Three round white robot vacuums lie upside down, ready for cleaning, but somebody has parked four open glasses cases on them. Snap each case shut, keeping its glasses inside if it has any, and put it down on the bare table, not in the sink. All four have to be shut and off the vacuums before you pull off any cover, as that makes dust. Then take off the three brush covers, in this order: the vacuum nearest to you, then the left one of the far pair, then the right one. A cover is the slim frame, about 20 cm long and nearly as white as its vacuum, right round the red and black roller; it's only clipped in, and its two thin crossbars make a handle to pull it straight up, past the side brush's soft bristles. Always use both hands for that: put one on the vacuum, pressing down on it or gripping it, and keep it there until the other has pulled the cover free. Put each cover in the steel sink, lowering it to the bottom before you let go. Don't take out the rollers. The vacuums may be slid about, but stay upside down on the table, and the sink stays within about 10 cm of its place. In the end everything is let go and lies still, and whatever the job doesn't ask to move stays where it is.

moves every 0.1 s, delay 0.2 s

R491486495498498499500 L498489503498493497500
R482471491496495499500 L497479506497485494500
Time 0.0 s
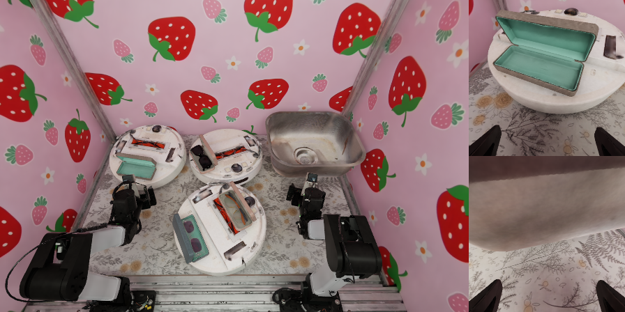C551 R579713381522540589597501476096 L406708376487539591599499515096

R476459488495494498500 L495471508497481492500
R474454489495494498500 L492468507497479492500
R476462489492495497500 L488478501495479492500
R485482489490497497500 L488491496493483494500
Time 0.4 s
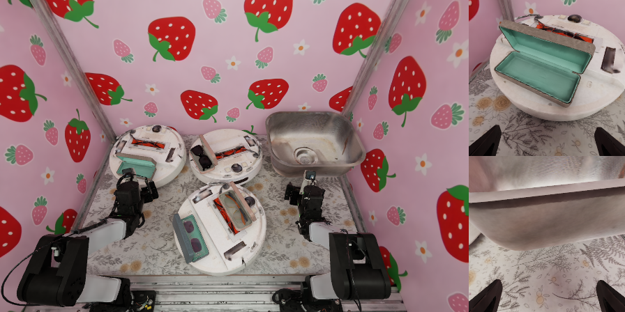C551 R574707379518542589598500480096 L407703379482541589598495521096

R487483487489497497500 L489492495493484495500
R485478485489497497500 L490489496494483495500
R480465485491495496500 L491482499495482494500
R485467489495496497500 L493486500496485496500
